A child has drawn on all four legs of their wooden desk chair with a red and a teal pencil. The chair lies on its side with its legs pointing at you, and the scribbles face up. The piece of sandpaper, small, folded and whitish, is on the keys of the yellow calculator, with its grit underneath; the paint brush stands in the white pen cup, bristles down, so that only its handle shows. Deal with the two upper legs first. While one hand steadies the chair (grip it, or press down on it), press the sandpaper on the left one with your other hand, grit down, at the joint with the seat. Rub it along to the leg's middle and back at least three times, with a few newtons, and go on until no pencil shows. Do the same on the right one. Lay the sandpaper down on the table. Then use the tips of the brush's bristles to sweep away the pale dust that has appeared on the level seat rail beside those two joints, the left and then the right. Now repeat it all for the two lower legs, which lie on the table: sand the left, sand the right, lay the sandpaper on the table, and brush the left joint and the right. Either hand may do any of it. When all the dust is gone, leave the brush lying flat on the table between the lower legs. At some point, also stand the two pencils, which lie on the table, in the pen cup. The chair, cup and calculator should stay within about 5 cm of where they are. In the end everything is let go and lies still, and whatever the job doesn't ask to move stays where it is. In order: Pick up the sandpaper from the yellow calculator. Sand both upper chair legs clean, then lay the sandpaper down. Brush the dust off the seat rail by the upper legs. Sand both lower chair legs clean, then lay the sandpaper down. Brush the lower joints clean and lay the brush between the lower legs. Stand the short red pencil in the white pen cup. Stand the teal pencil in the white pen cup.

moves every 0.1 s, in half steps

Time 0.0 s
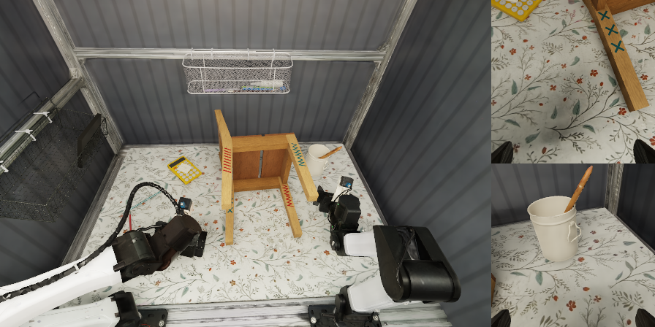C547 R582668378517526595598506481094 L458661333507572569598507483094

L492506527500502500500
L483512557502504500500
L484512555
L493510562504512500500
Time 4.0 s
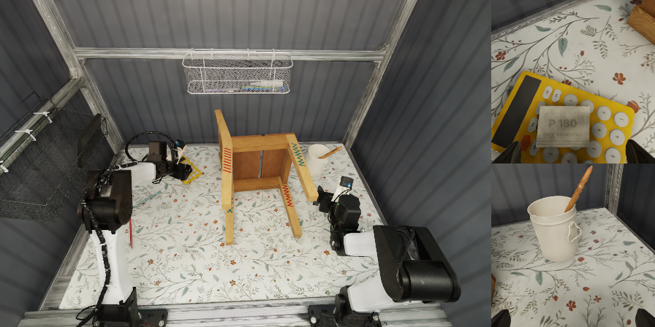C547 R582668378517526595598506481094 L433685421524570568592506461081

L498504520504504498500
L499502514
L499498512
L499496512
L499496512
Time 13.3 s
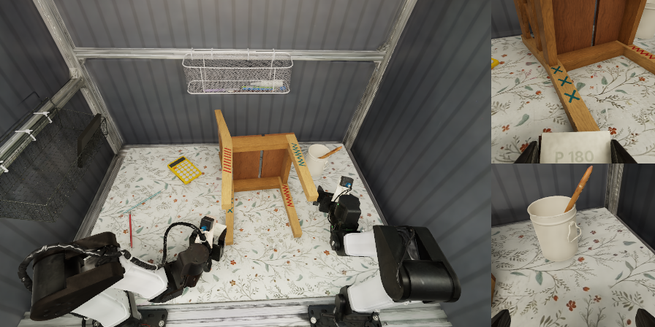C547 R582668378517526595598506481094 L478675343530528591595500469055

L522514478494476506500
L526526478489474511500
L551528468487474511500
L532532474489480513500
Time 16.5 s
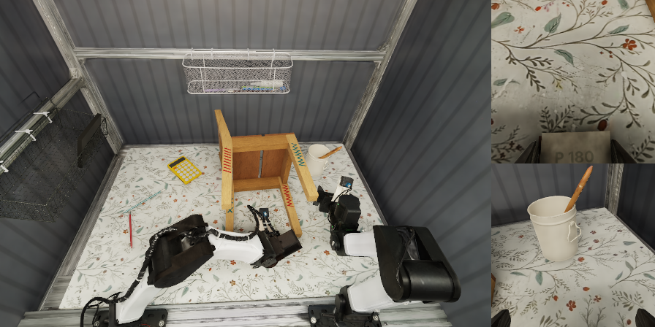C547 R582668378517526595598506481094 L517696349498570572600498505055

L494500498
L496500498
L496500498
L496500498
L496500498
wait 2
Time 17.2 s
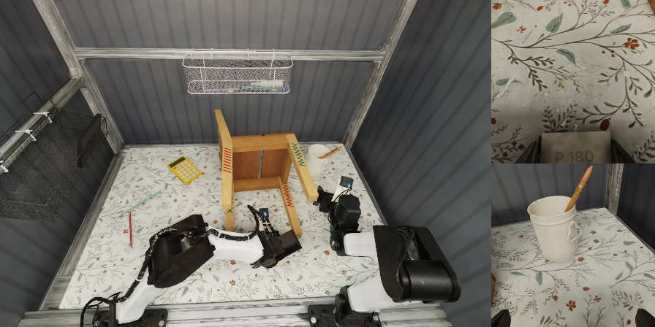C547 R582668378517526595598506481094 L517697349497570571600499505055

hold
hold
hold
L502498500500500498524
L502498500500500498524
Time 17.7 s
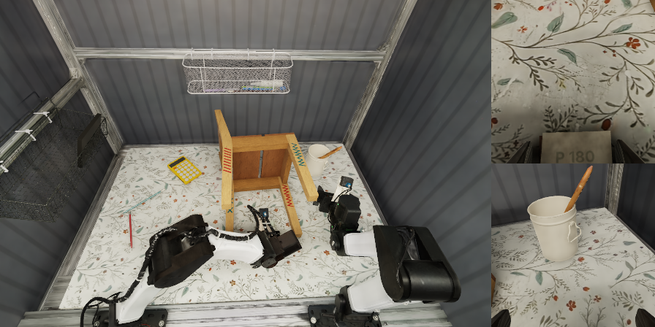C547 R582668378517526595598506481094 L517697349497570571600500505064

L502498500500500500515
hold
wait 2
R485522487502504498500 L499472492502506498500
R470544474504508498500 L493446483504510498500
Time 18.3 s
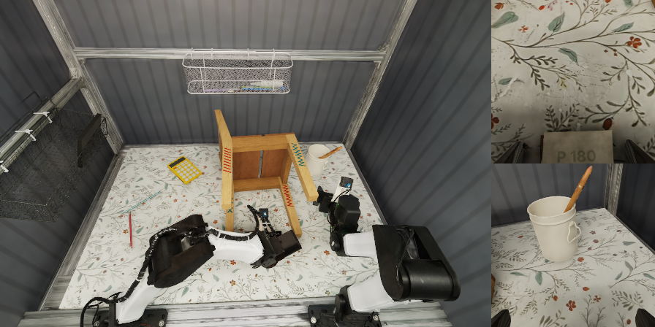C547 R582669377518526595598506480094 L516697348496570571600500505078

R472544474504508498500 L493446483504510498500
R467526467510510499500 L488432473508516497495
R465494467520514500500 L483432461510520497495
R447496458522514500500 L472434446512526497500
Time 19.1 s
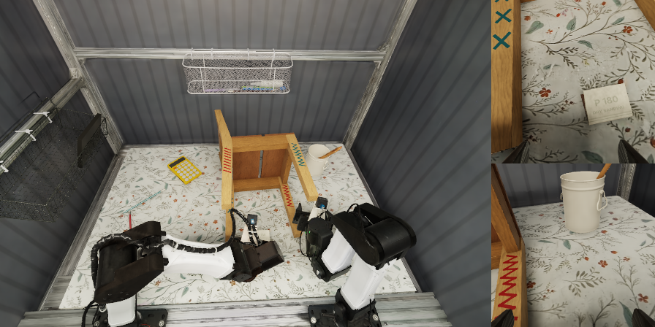C547 R563679366518523596598502480089 L506685337507568573599502489068

R467496461508514503500 L477460464515524491500
R473498460504514502495 L480464474513526487494
R467500457502514502495 L474474480513528487494
R448502450498508500500 L452482474511532491500
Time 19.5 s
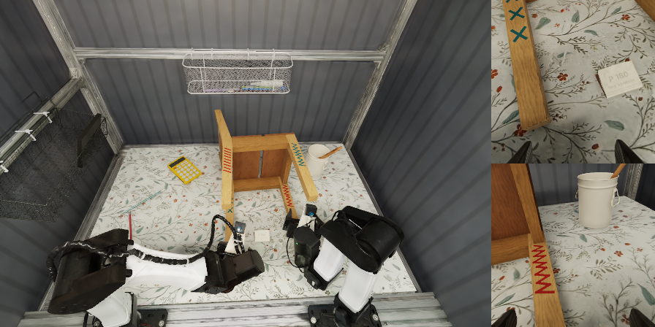C547 R551679359517521596598503482084 L495684330517566573597503475063

R465502461498508500500 L473478482511528489500
R468500467496510500495 L480476496509528489500
R463506465492508499495 L473484508507530489500
R441506457488502499500 L453492514505534492500
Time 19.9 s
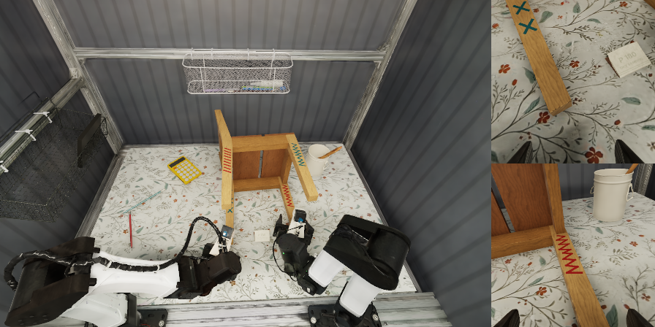C547 R541678353514522597599505485080 L486685328526566570593502463063

R461508465490504497500 L469488512505530492500
R467520465485502493500 L491482513505530490500
R463528463479498490500 L501484516505528492500
R443524459477492492500 L488488521505526492500
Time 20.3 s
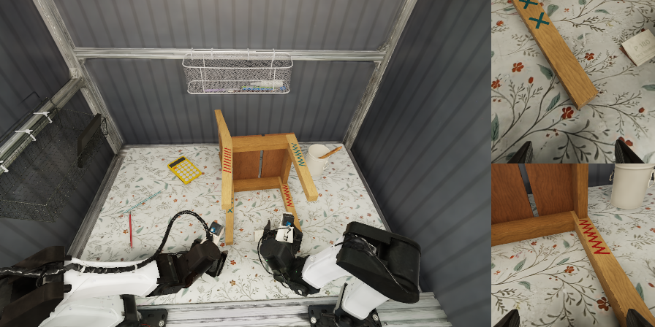C547 R533680349510528596599505488080 L479685330532568566589501455063

R460514471482496495500 L497486516507522493500
R472526476481494490500 L509482507507518493500
R480532480479494490500 L522478504509514491500
R467532481479488492500 L520478506509510491500
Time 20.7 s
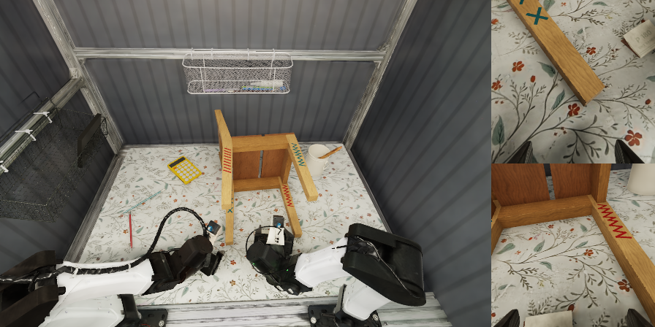C547 R525681345505536593600503493080 L477687330536569562586501449063

R465528483480488494500 L515476507511506491500
R475528486483490493500 L513476509511504491500
R483530491485492493500 L511480509509502491500
R486528495487494493500 L509486507507500493500
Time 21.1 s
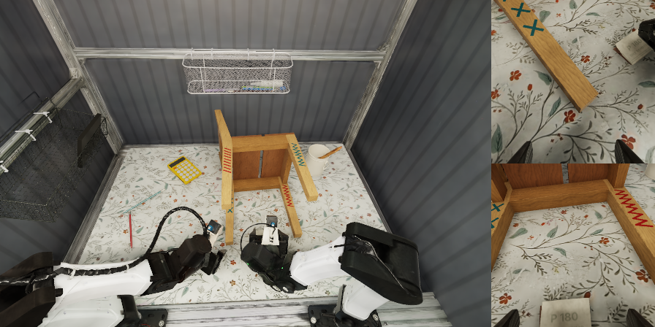C547 R519684344500544590600503499080 L479684331540566563585500447063

R488528497489494493500 L504492504
R490524499490494495500
R490522501490494495500
R488520501492494497500
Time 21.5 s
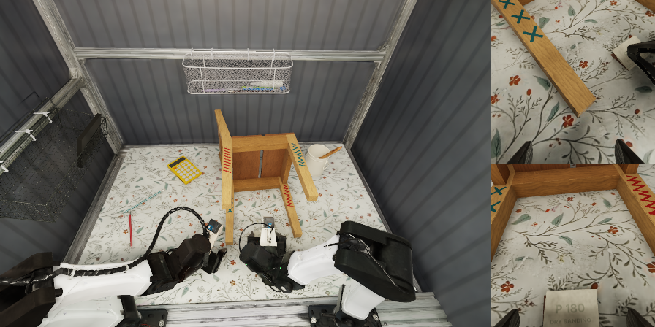C547 R518688343498548588600502502080 L479683331541565564585499447063

R490516503494496498500
R492510503
R494504504
R496500504500500496495
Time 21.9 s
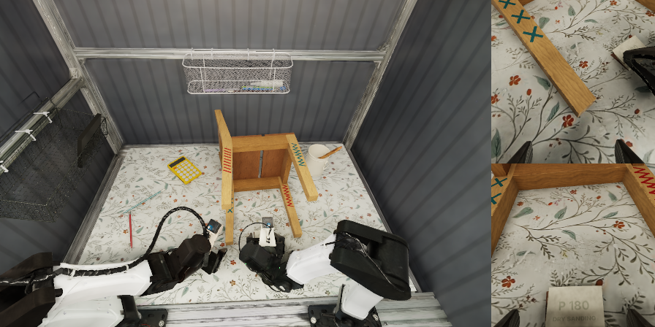C547 R517690343496550586600502504079 L479683331541565564585499447063

R498500504
R500500504
hold
R504502502
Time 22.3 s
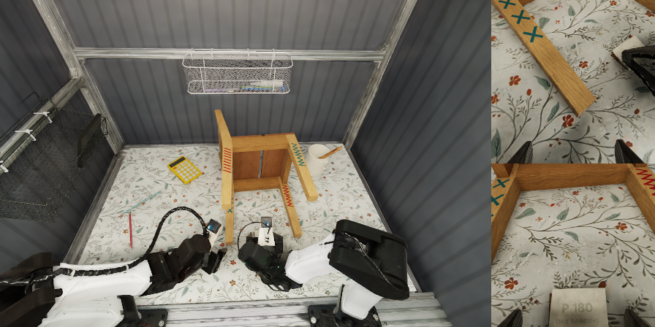C547 R516689344496550586600501504076 L479683331541565564585499447063

R504502500
hold
hold
hold
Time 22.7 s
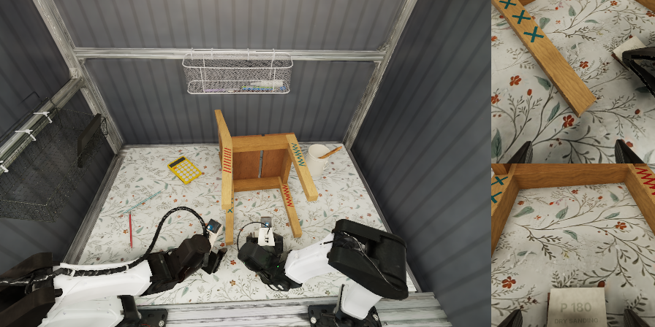C547 R516690344497551586600500504076 L479683332541565564585499447063

hold
hold
R503510510
R503524518500498500500
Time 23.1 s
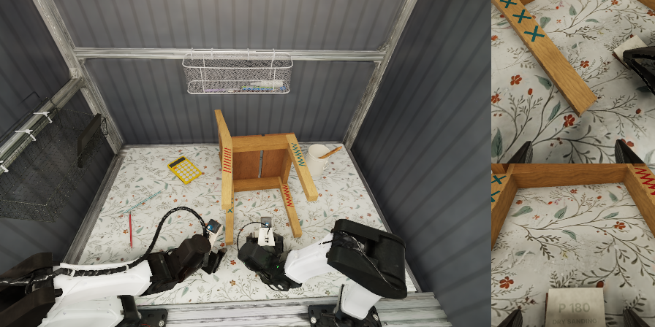C547 R517691344498551586600499503076 L479683331541565564585499447063

R503532518
R497534514502496504500
R494530504500494506500
R492526499499494508500
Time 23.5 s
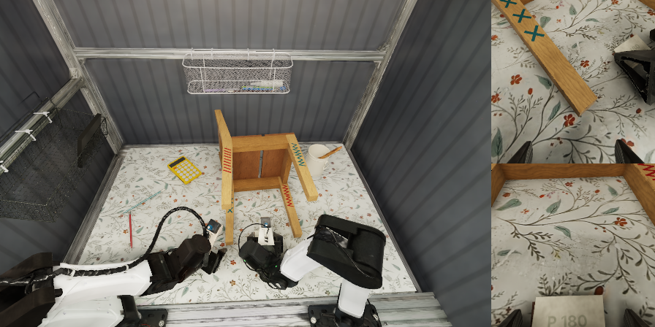C547 R518696347499550586600497503076 L479684331541565564585499447063

R494516500499494508495
R494512498499496508495
R496510496498496506492
R498508494498496504492
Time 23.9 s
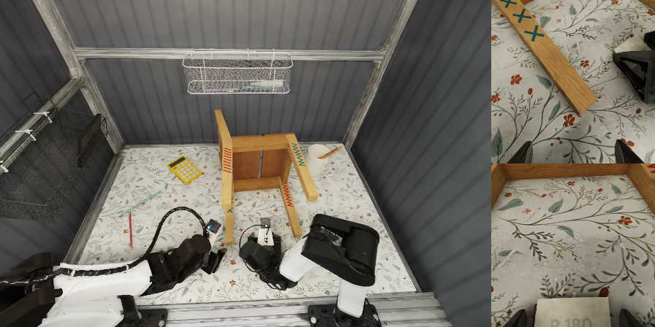C547 R517697347498549587600498503067 L479684331541565564585499447063

R498508494498496504492
R498508494498496504492
R500510494496496502492
R500508494496496502492
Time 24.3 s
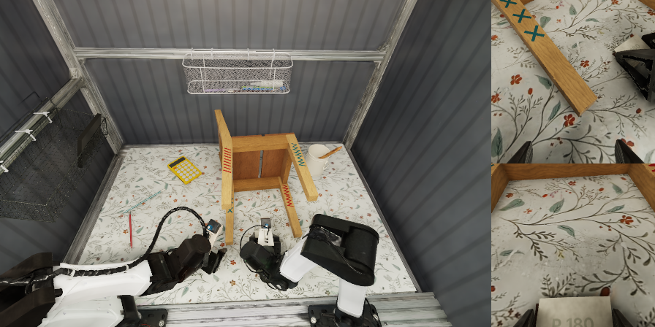C547 R517697347497549587600500503057 L479684331541565564585499447063

R500508494496496500492
R500508496496498500492
R500508496496498500495
R500508496496498500495
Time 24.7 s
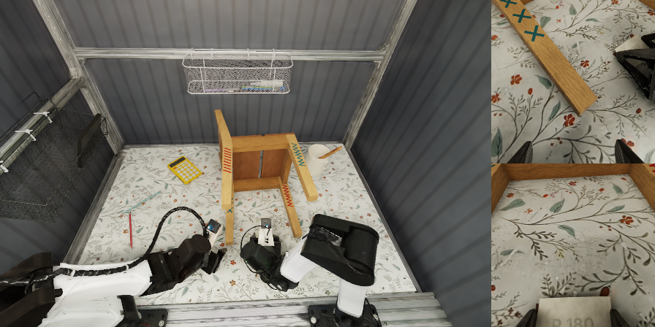C547 R517697347497549587600500504054 L479684331541565564585499447063

R500492496496498500506
R500478496
R502464496
R502452498
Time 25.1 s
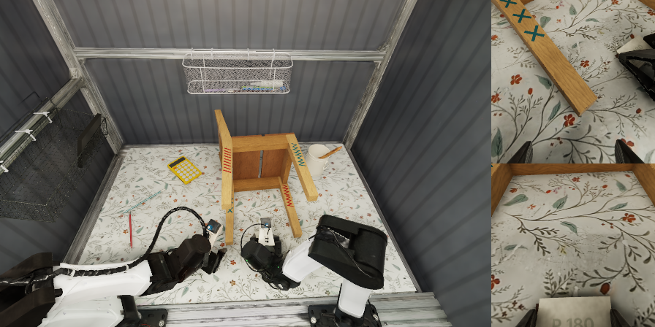C547 R517696346495552585600499506054 L479684331541565564585499447063

R502456504
R502468506506504500500
R499476508506504500500
R495476510508506503500
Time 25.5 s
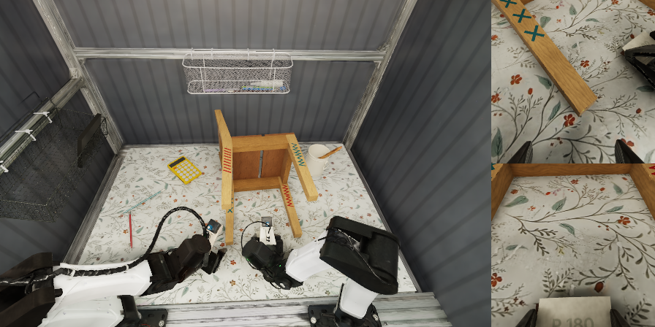C547 R518694345495554584600498507054 L479684331541565564585499447063

R495474510508506505500
R493472511508506505500
R495474512507506507500
R497476510508506505500
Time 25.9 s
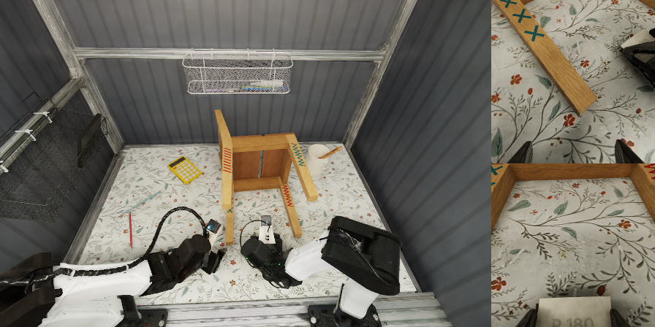C547 R517692346495553585600499506054 L479684331541565564585499447063

R502484506506504502500
R502492504
R502496502
hold
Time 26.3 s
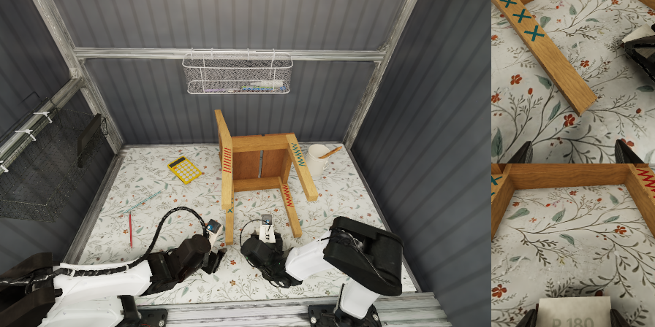C547 R518691346496551586600499505054 L479684331541565564585499447063

hold
hold
R499472510 L512504501500492500500
R500442520 L522508502500482500500
R501444518 L522506504500482500500
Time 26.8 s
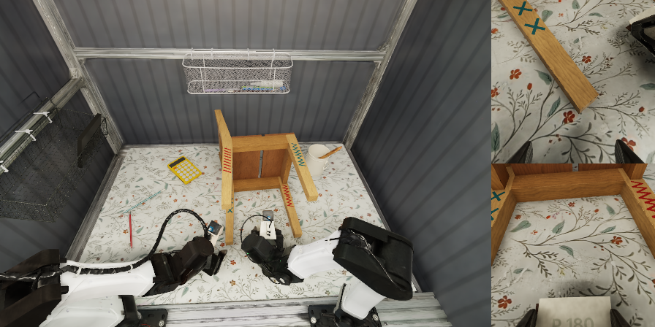C547 R517684349496549587600503503054 L480686331537567565587500450063

R501442518500496498500 L527496512502478496504
R505456514495492490500 L525486518504472494500
R505446518493492487500 L529490516504470496500
R501454516493492491500 L521494514502476498500
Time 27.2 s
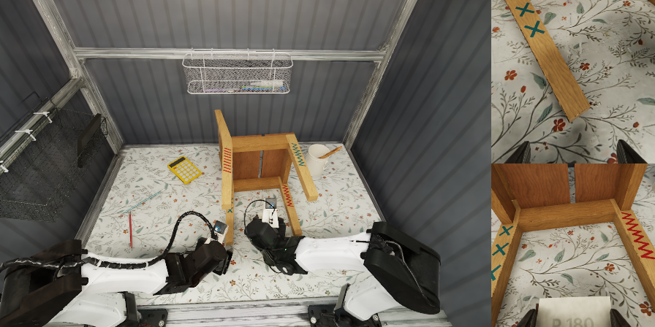C547 R518672353497546589600504501054 L484686332531565569591499459066

R495452514493490491500 L515496517502474498507
R497458514491490487500 L511498517502472500507
R496446520491490489500 L517500517502470500500
R495456516493490491500 L513500513502476502500
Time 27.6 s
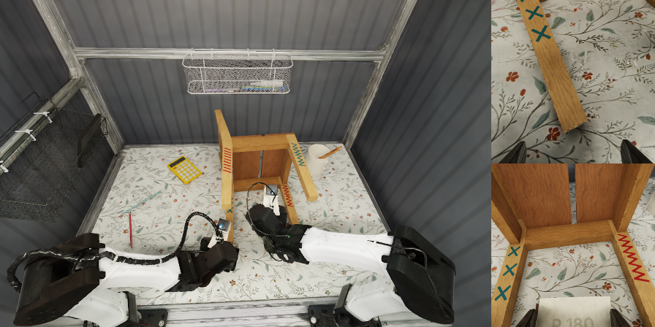C547 R518661357497546589600504502054 L486685334523565572596498471073

R493454515493490491500 L507502517502476502507
R491454517493490491500 L503502518500474502507
R488440525493490491500 L506504521500472504500
R489454517494490494500 L505504516500476504500
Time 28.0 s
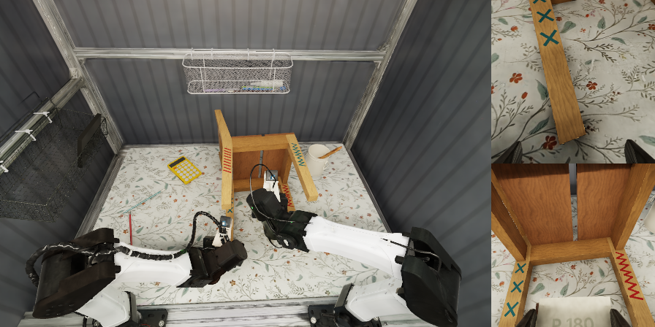C547 R517651362497546589600503502054 L488685337515565574598497482079

R487454517493490493500 L501506516502476504500
R484456521493488491500 L495510516502474506500
R480440530493490493500 L498510520500472506500
R478460524493490493500 L499508516500478506500
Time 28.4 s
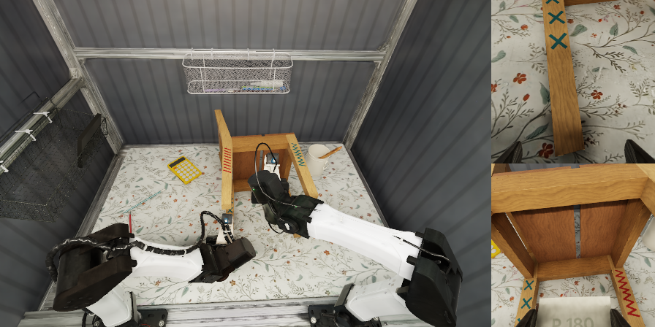C547 R516637366496544590600504503054 L489686339507565575600497494079

R472474524491488491500 L495512516502480506500
R468482528487488489500 L489518515502482506500
R461468537489488489500 L491524517501482508500
R466474529491490491500 L493518515502486506500
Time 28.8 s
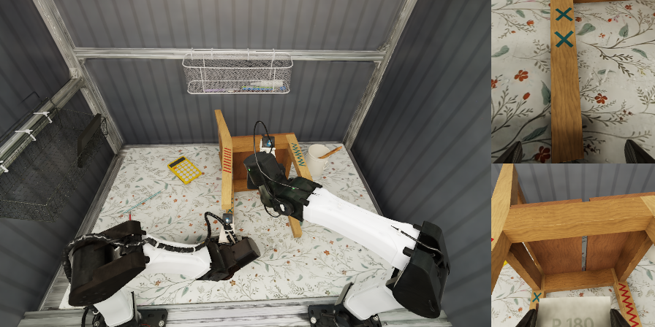C547 R513628372495544589600504504054 L489688340501566575600497501079

R462480529491488491500 L493516517502490506500
R453486534489488491500 L493516517502492506500
R442478546489488491500 L495522518502494506500
R451492534489488493500 L499518516502496504500
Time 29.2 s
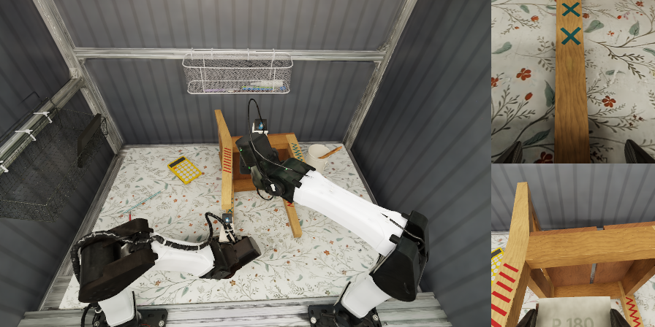C547 R508621377494545589600503505054 L488691342499566575600498503079

R447502532489488491500 L501516516
R439512535487488491500 L501516516
R422508548489488491500 L499524516
R435518535489488493500 L497524512502500506500
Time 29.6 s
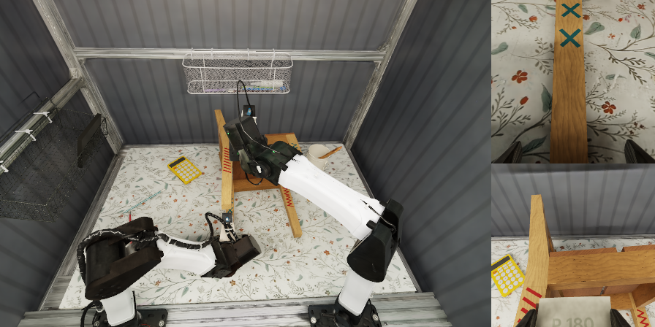C547 R499615385492546589600503507054 L488692344499565576600496505079

R439534529487488491500 L495518508501500508500
R442544523487488491500 L494514506501500508500
R436544527489488493500 L492514503499500510500
R438550523489488493500 L492514503499500510500
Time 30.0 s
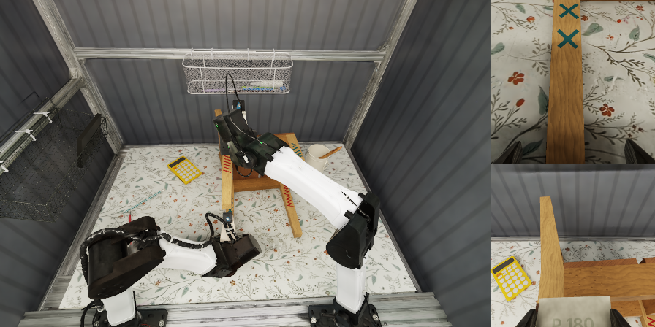C547 R493616390492548588600502508054 L489693344499565576600495505079

R445548516491488493500 L492514501499500510500
R455546506492488495500 L492510503499500508500
R464546501492488495500 L494504504
R470546500492490497500 L496500504
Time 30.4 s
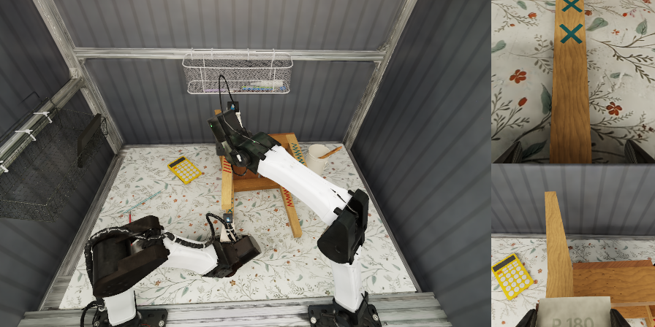C547 R490618391491549587600501509054 L488694344497565576600499505079

R470552500494490498500
R470556500494490498500
R472554500494490498500
R472538500496490500500
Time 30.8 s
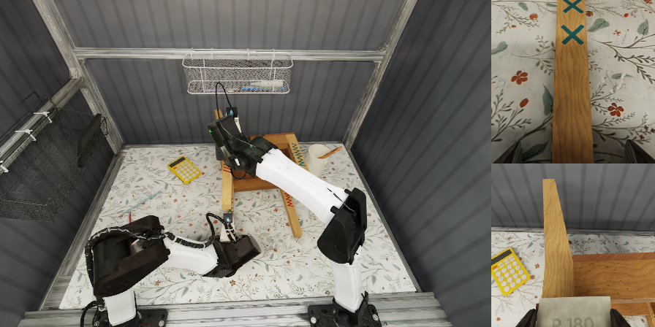C547 R490624391492551586600499509054 L488695344497565576600499505079

R472526500498490502500
R474522500498490502500
R476522498498490500500
R476522498496490500500
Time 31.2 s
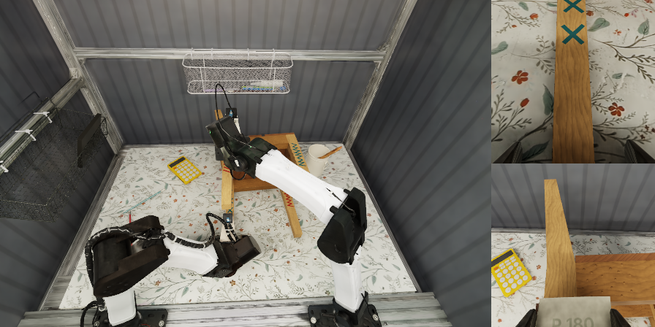C547 R489624391491550586600500510054 L488695344497565576600499505079

R478522496496492500500
R478520496496492500500
R480520496496492500500
R484518499498494498500
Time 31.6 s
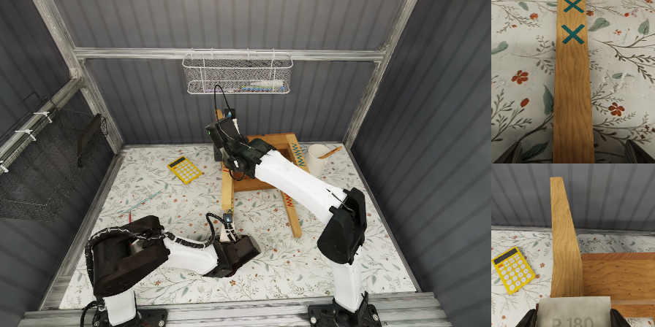C547 R487625391489551585599501512054 L488695344497565576600499505079

R490518501
R494512502
R498510502
R500508502
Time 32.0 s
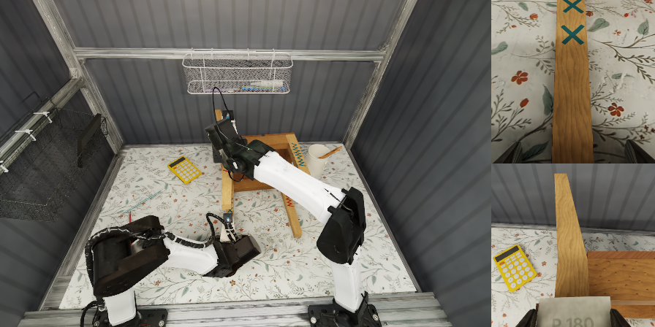C547 R486626391488551585599501514054 L488694344497565576600499505079

R500506502
hold
hold
hold
